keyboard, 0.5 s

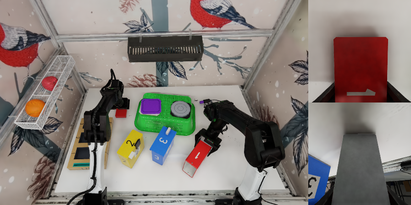R 216 797 345, -37 82 -43, 76 0 -65, 65. L -233 874 677, 0 94 35, 100 0 0, 69. Camera 894, -2 78 63, 100 3 0

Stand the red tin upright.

R> a1 r1 s1 z26 L> i1 z21
